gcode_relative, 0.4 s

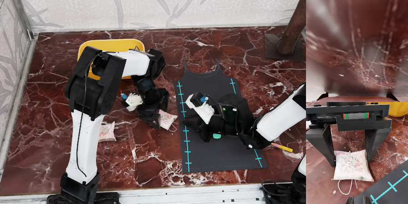R 244 -12 48, 48 74 -47, 84 -54 -1, 13. L 282 72 16, -20 -32 -93, 91 -41 -5, 64. Camera -315 130 883, 61 -3 -79, -5 -100 0

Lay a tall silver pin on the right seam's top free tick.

T1 G91 G1 X3.4 Y4.9 Z-8.6 A0.5 B-0.4 C-0.1 S12.0
T2 G91 G1 X-0.3 Y-0.3 Z-9.5 A0.1 B0.1 C0.0 S41.9
